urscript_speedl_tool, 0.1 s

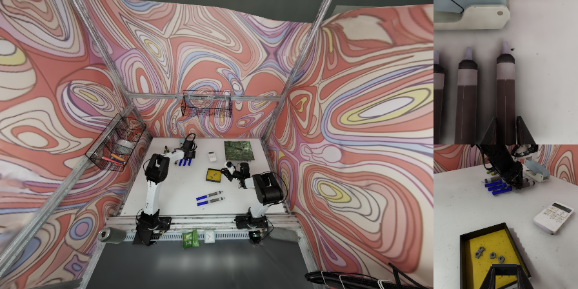R 67 832 459, -84 32 44, 47 3 88, 24. L -203 901 656, 5 83 55, 100 0 -8, 19. Camera 921, 2 75 66, 100 -3 0

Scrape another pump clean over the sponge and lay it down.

speedl(in_tool([0.000, 0.000, 0.000, 0.00, 0.00, 0.00]), a=5) # right
rq_move(255) # right
speedl(in_tool([0.006, 0.014, 0.003, 0.01, 0.04, 0.01]), a=5) # left
rq_move(255) # left
